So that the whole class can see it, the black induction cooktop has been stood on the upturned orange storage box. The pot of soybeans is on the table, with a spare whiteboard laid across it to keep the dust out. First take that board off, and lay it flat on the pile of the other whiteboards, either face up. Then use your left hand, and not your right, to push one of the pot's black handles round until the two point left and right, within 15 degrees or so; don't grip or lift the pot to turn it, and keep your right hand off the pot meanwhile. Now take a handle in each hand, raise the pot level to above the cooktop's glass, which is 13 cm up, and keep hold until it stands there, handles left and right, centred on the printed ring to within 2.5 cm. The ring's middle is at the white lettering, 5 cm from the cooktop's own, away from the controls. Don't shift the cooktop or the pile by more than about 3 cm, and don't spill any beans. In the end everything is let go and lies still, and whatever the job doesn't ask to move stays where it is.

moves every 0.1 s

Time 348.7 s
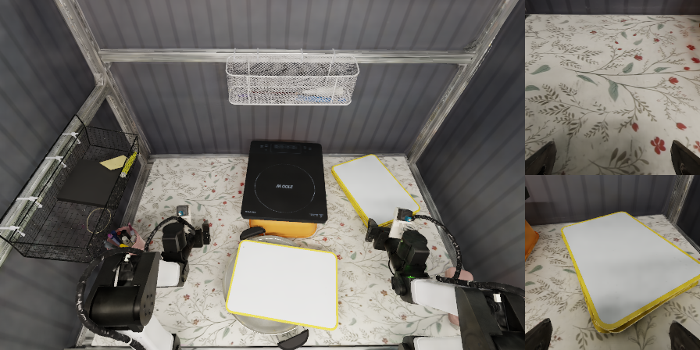C552 R598696357508535593599506490092 L436710362498548588600499502092

R491505496497495505492
R482510493494490511492
R475513489491486516488
R471513486490484519493
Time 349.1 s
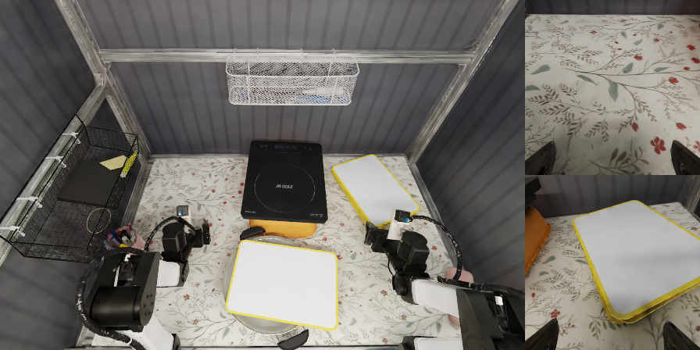C552 R594699355497541591599514497079 L436710362498548588600499502092

R469512482489484521489
R467512480488484522492
R467511477487484522488
R467510475486484523492
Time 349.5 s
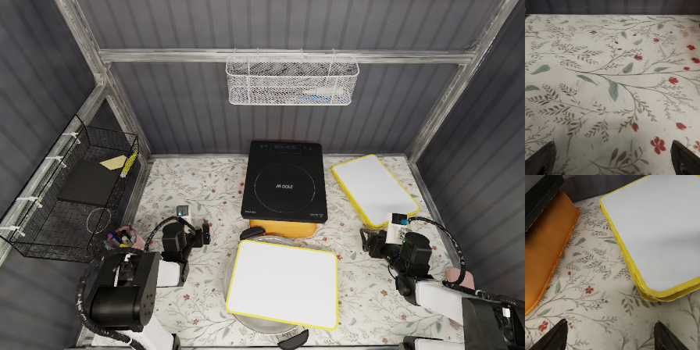C552 R585702350476547585594533508065 L436710362498548588600499502092

R468509473486485523489
R468507472486485523493
R468504471486486524489
R469503470485486524493
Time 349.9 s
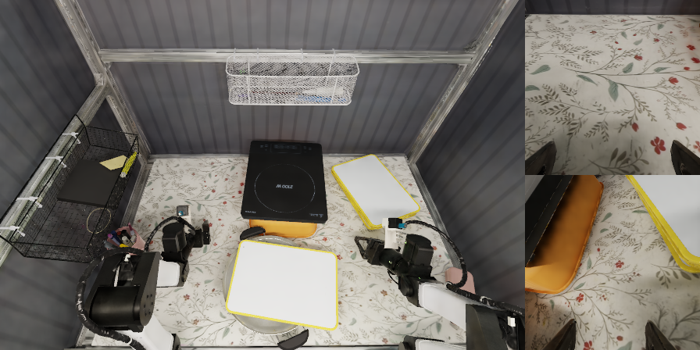C552 R578704344456550574584553514051 L436710362498548588600499502092

R470501469485487524489
R472499468485487524493
R473496467485487525494
R473495466485488525500
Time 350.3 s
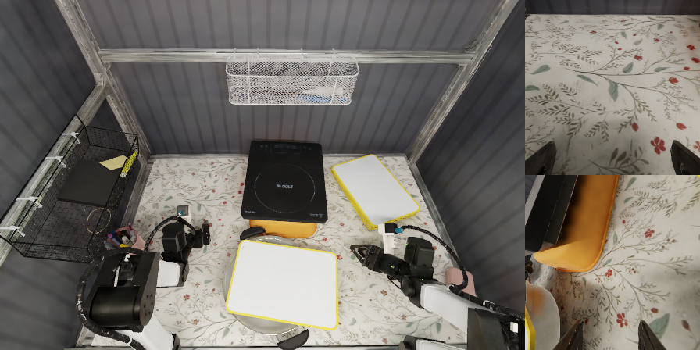C552 R571704336438548562569571513041 L436710362498548588600499502092

R474493466485488525500
R475491466485488525500
R478487467485488526500
R479486467485489526500
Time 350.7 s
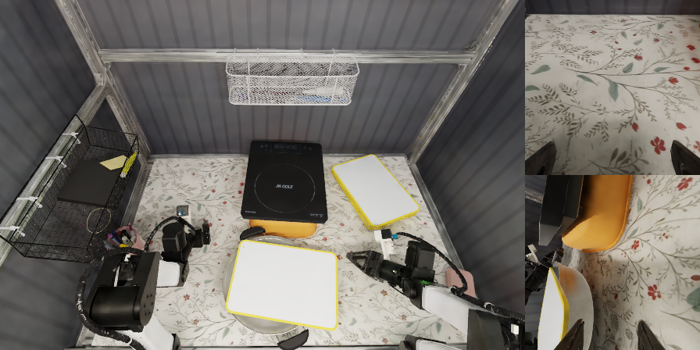C552 R565703328424541550551586508041 L436710362498548588600499502092

R484488474488491520500
R485488475489492518500
R488486478490492517500
R489486478491493517500
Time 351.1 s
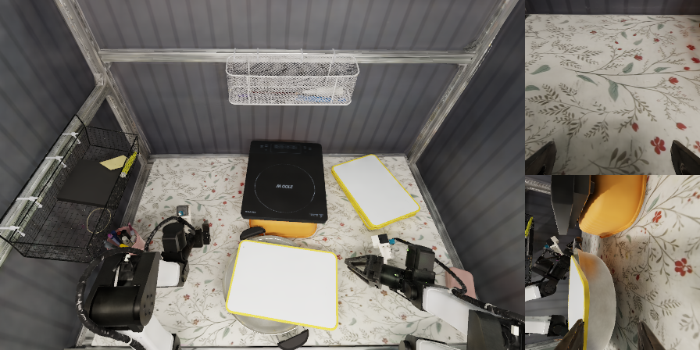C552 R561701323415533542537593502041 L436710362498548588600499502092

R491489482493494514500
R491486480491493517500
R490483477489492520500
R492485480490493517500
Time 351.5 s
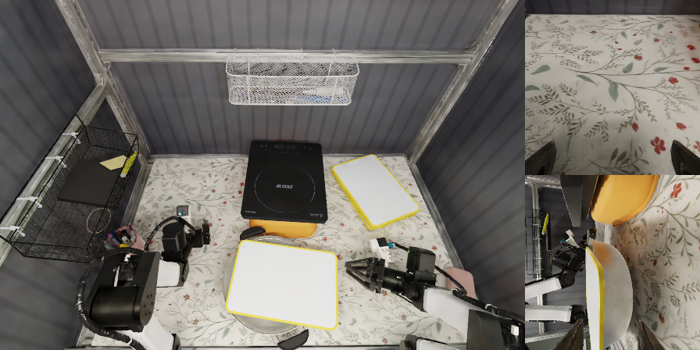C552 R559698319410524536524597496041 L436710362498548588600499502092

R493489484493495512500
R496493489495496508500
R497495492497497506500
R498495494498498505500
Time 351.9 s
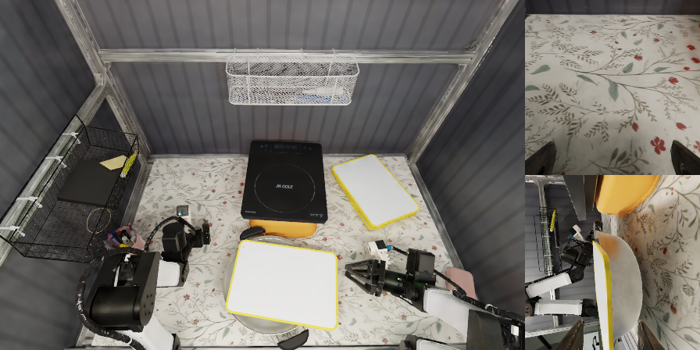C552 R558697316408520533519598493041 L436710362498548588600499502092

R498495495499498504500
R499496496499499503500
R499497497
R499498498
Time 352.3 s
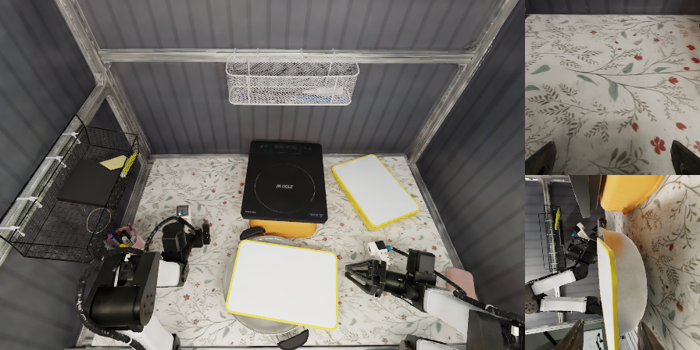C552 R558695316407518531516598492041 L436710362498548588600499502092

hold
hold
hold
hold
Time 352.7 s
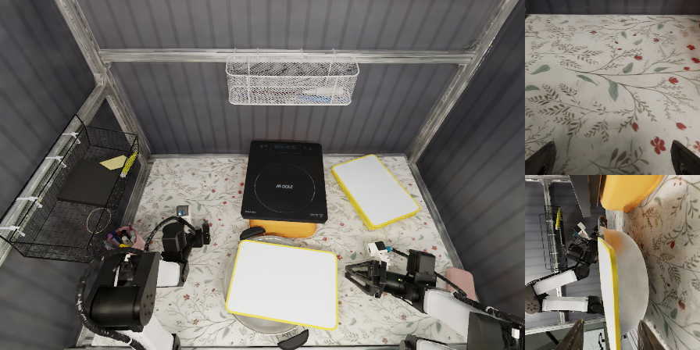C552 R558695315407518531515598491041 L436710362498548588600499502092

hold
R487502493501493500500
R474505486501486500500
R475505487501487500500
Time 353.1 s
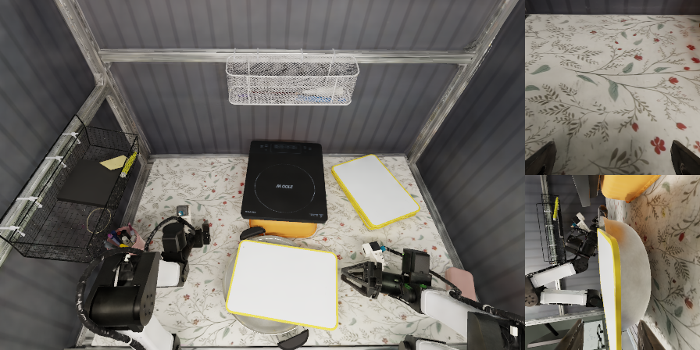C552 R553696312404517523516598493041 L436710362498548588600499502092

R473506486500487500500
R470505485501486500500
R475505489501488499500
R484504496501493499494
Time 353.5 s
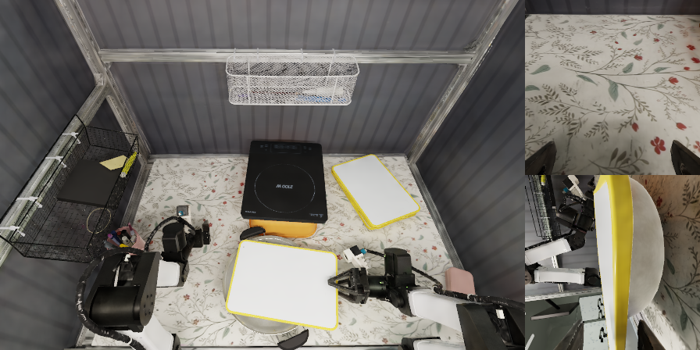C552 R544697306401516506516599494039 L436710362498548588600499502092

R493502503502498498494
R496502504502500498462
R497503504502501498465
R499503505502501498487
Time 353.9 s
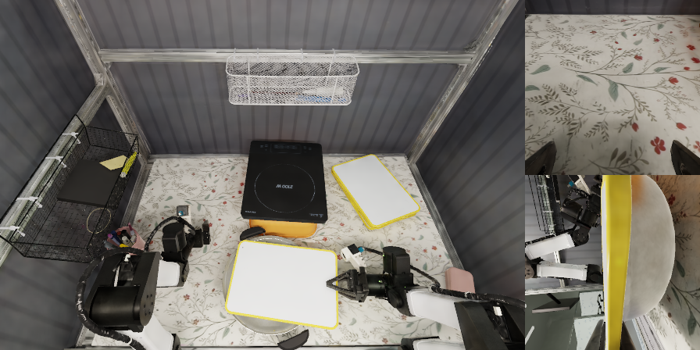C552 R543696306401513504513599498008 L436710362498548588600499502092

R499508504499502496493
R500510504498503495494
R500511505498503495494
R500498504498503495494
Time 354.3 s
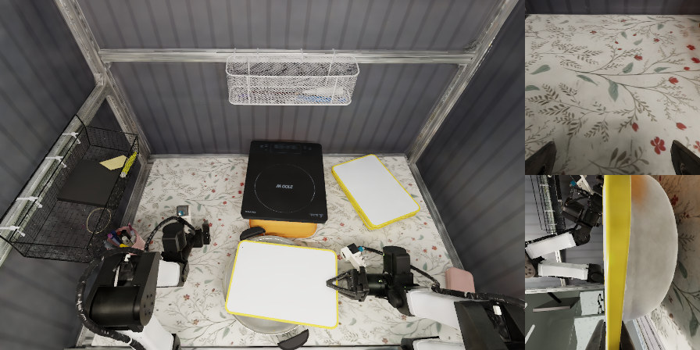C552 R543695306401513504513599498007 L436710362498548588600499502092

R500485504498503495494
R502473503498504496494
R505467502498506497494
R513465499498510501495
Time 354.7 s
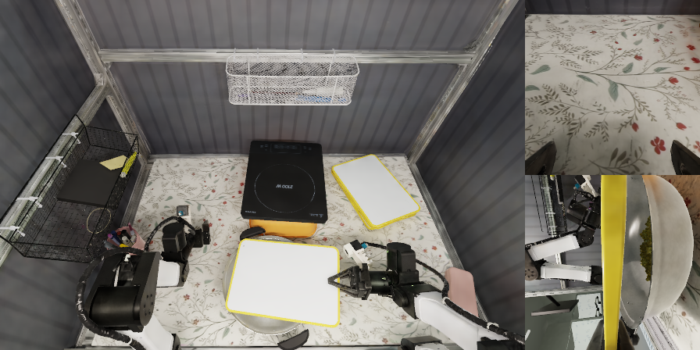C552 R543689306401516506516599498006 L436710362498548588600499502092

R520460497499513504495
R527456496500516508495
R528455489499515511495
R518468487497507511495
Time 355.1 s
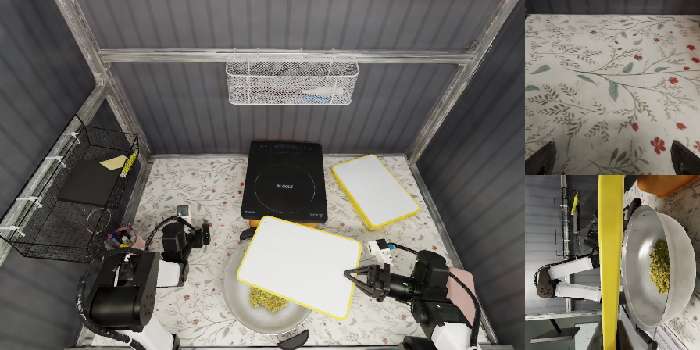C552 R553676307406513531514599500006 L436710362498548588600499502092

R506479486496499509495
R498488488496493508495
R497490489498492506495
R497488490502492505495
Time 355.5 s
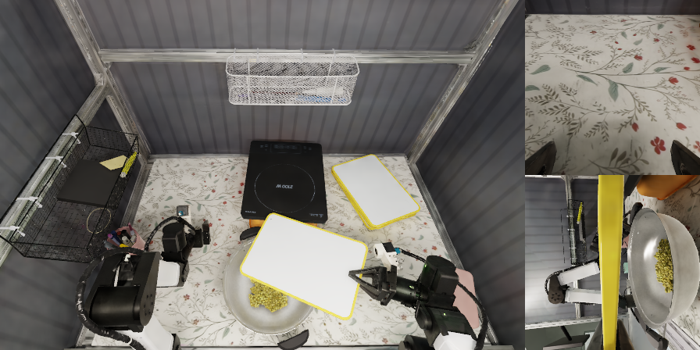C552 R554675306406512533510599492006 L436710362498548588600499502092

R497486491504493505495
R497484492506493504495
R498486493507494503495
R498491495505496502495
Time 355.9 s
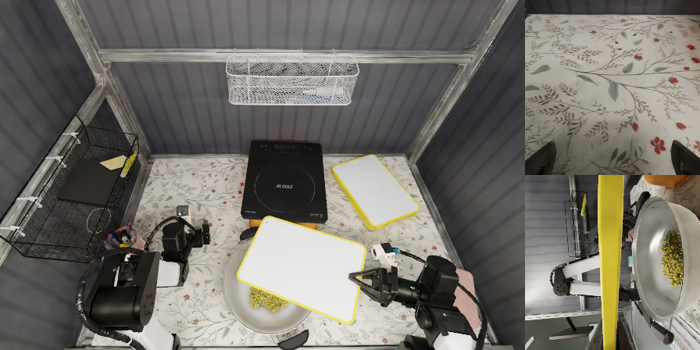C552 R553673304404508528507600494006 L436710362498548588600499502092

R499493498504498501495
R500495501
R501498501
hold
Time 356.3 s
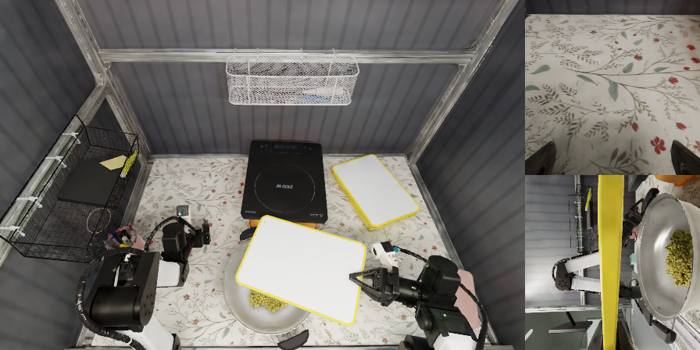C552 R553672303404506526506600498006 L436710362498548588600499502092

hold
hold
hold
hold
hold
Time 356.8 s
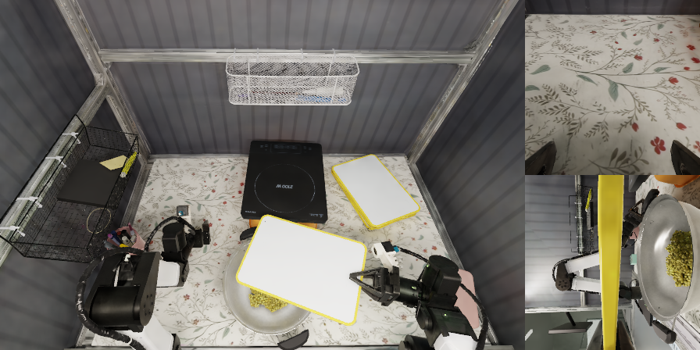C552 R553671303404506527506600498006 L436710362498548588600499502092

hold
hold
hold
hold
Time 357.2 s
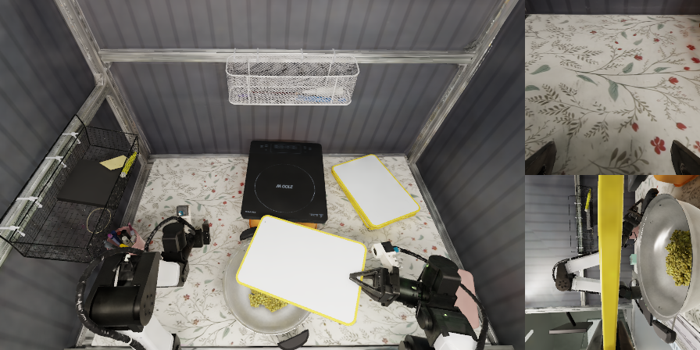C552 R553672303404506526506600497006 L436710362498548588600499502092

hold
R509501514500505499495
R518501526500509500495
R526501535500513500495
R519500525502509499495
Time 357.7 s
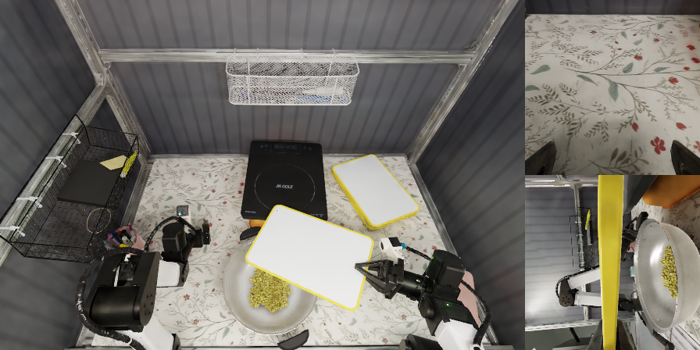C552 R559673312407507537504600491006 L436710362498548588600499502092

R519496524505508498495
R522495527506509498495
R527496532505512499495
R521498526504509499495
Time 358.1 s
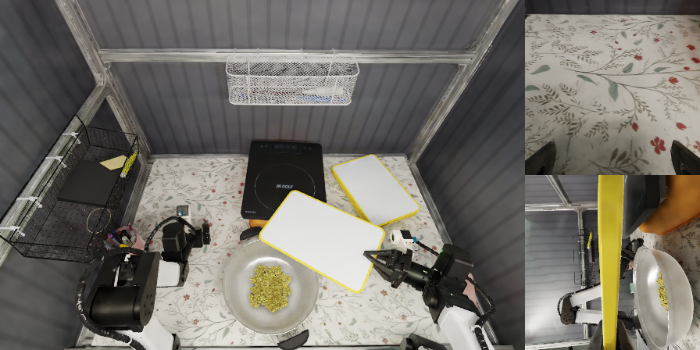C552 R566673320412508547504600491006 L436710362498548588600499502092

R522496526504509499495
R524494528505510498495
R530494533504513498495
R524494527504510498495
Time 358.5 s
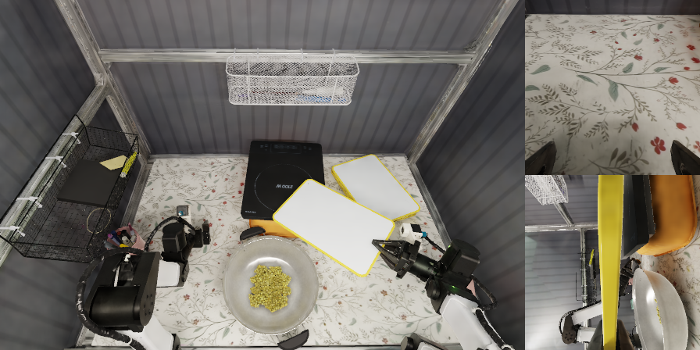C552 R574674329418508556503600491006 L436710362498548588600499502092

R525494527504511498495
R528494529504512498495
R533494533504514498495
R528494528504512498495
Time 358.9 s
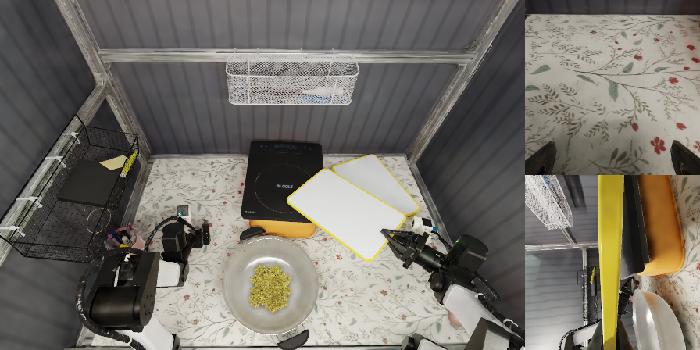C552 R583674337425508565502600490006 L436710362498548588600499502092

R528493527504512498495
R530492528504512498495
R536493532504514498495
R530494527504513498495
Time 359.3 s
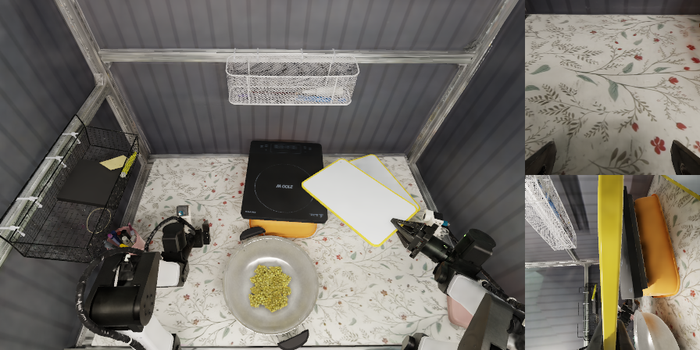C552 R593674346432508573501600491006 L436710362498548588600499502092

R530494525503514498495
R532493526503514498495
R539493530503516498495
R533494525503514498495
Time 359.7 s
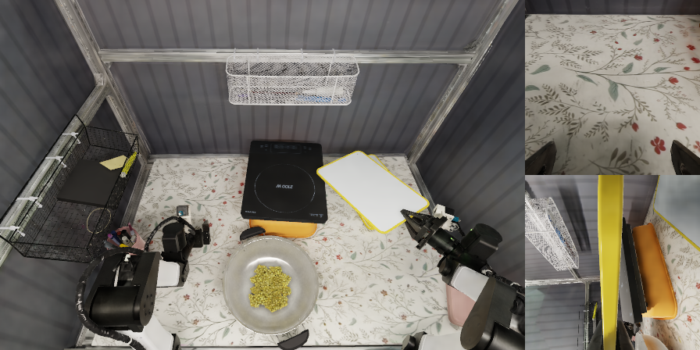C552 R602674353442508581500600490006 L436710362498548588600499502092

R533495524503515498495
R534494524503515498495
R539493527504517498495
R542494527504517497495
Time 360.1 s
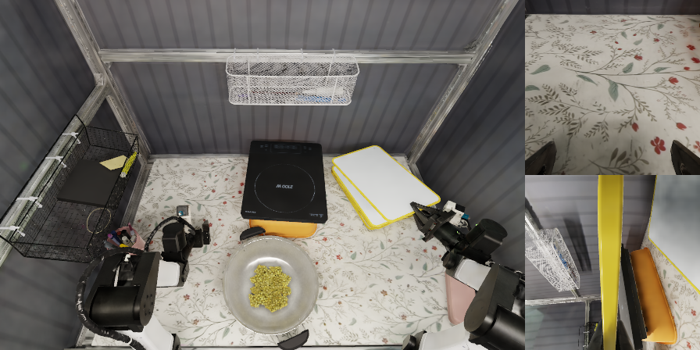C552 R612675361452509587499599489006 L436710362498548588600499502092

R541494525504517497495
R533499521504513497495
R525503516504509498495
R516514511504505498495
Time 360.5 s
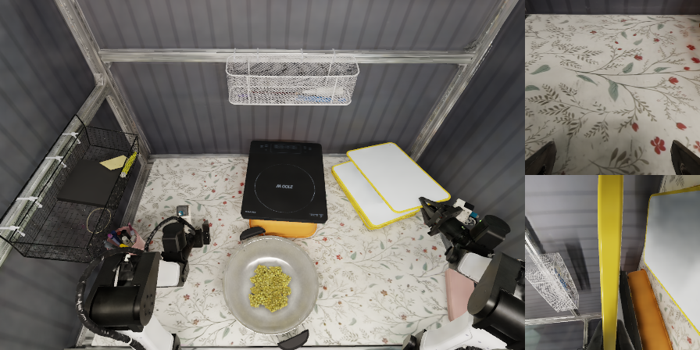C552 R621678366461510591499599488006 L436710362498548588600499502092

R511520508504504498495
R508526505504503497495
R506529503503503496495
R504532501503503495495
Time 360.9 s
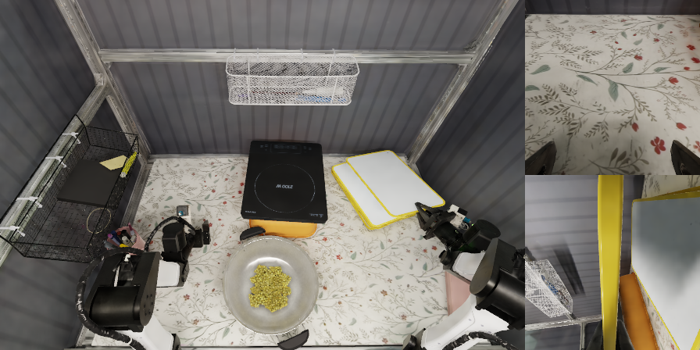C552 R623689368461512591497599486006 L436710362498548588600499502092

R502535499502503494495
R501538498501502494495
R500539498501502494495
R500533498498502493514
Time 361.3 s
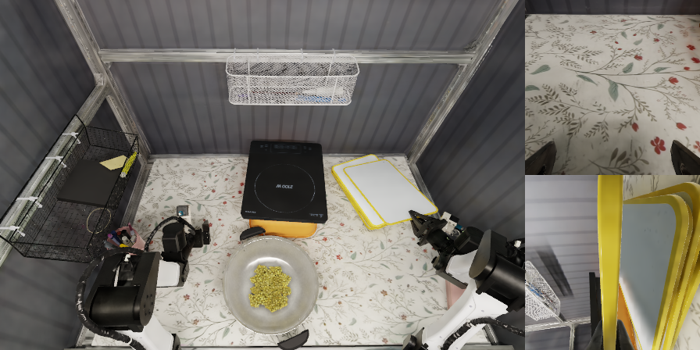C552 R623701368462514591501599485006 L436710362498548588600499502092

R500531498492502493512
R500531497487503495527
R500530498485503495517
R500522495488503497515 L513492497498506505500
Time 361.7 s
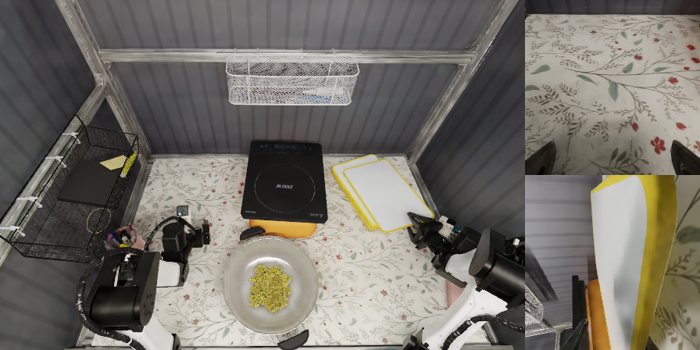C552 R624709368463524590506597476035 L436710362498548587600499502092

R499515493492502498506 L525485493495511509500
R498507494496502498500 L524482494496511509500
R499504485497502499500 L528477494495513512492
R499502477498502499500 L528481492493514514492
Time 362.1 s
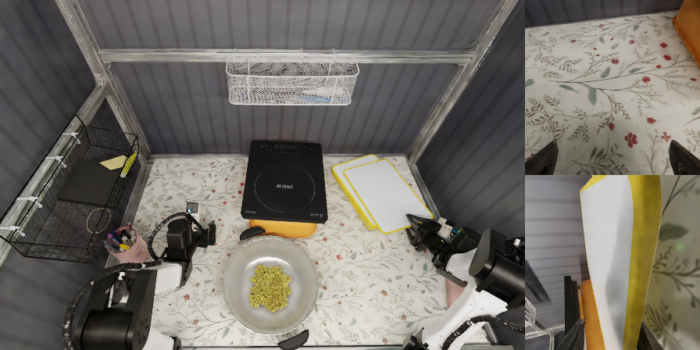C552 R624711367463527589507596473039 L444705361505550586599506491089

R498502476497502500500 L523488491492512512495
R497503472 L526486490492513513495
R495503470 L527487488490514515495
R493504473 L522488490492511513500
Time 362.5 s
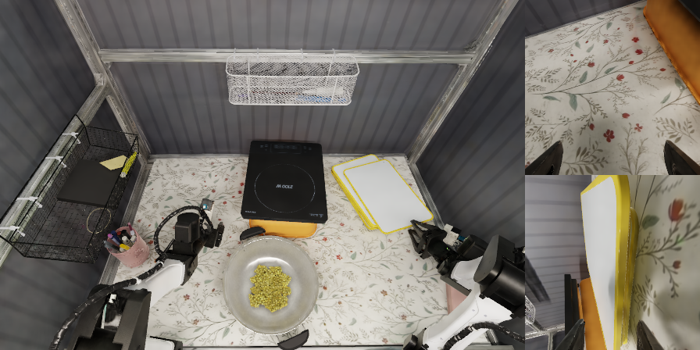C552 R626710360466528590508596473039 L454699359511557581595517474081

R492491474498496501500 L524485490493512513495
R490477476498493501500 L522487488492512514495
R489473476498492501500 L521487489493511513500
R481475472497490501500 L526482489493514514500
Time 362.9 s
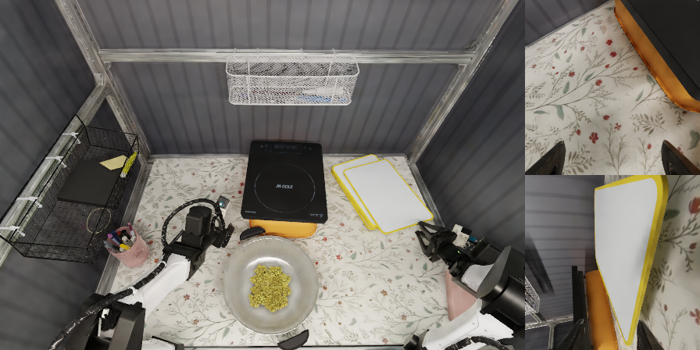C552 R627701355463527589513596476039 L463694356515564576588525461076

R473483468495487502500 L527481487493515515500
R472493470494488504500 L520485489494512513500
R466496469495487503506 L520486488494513514493
R461499466495485503506 L520488487493513515493
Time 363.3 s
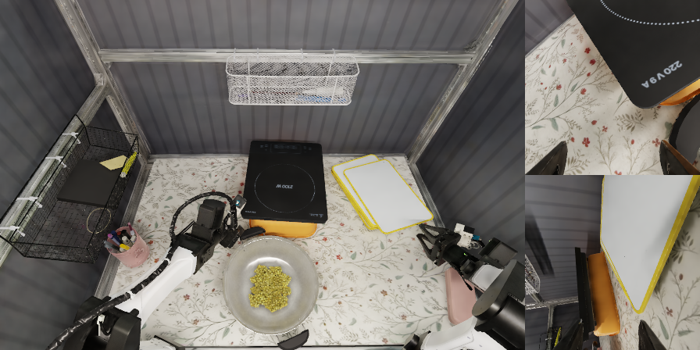C552 R621695348454529584518596477043 L472689354518570569578533447072

R462500469495487503500 L519488489494512513500
R460499467496486502500 L521490490494513513500
R457499466496485502500 L518497489492512514500
R455499465496485502500 L518499489492512514500
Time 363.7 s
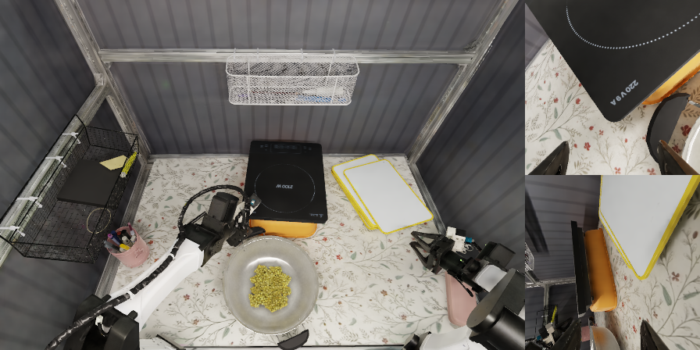C552 R612694340444532577523595478045 L480685352520574564566538435070

R453499464496484502505 L520498489493513514494
R451499463496483502505 L518499489494514514494
R450499463496483503500 L518500489494514514500
R449498462496483503500 L518501489494514514500
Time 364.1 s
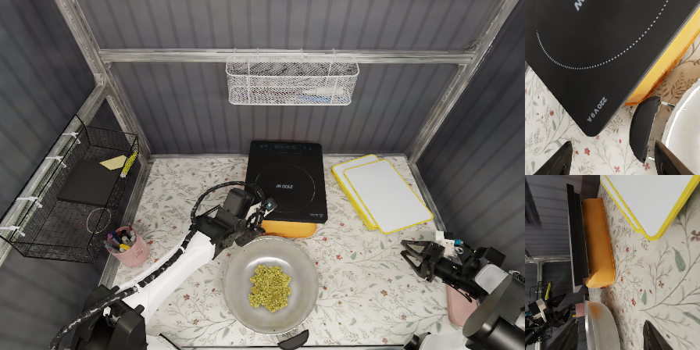C552 R601693332434534567530594482049 L488683350520579557552541425065

R449497461497483503500 L518501490494514514500
R449499460496483503500 L517502491494514514500
R448503457495483504500 L516505491495515514500
R448505456494483504500 L515508490495515514500
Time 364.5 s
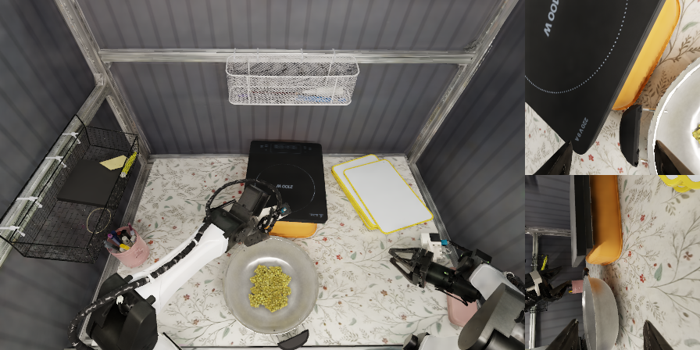C552 R589691325425534557535593490049 L495683348519584551535543417065

R449505456493484504500 L514509490495515513500
R450505456493484504500 L515509491495515513500
R453506456493484503500 L515509492496515513500
R456508458493485503500 L514509492496515512500
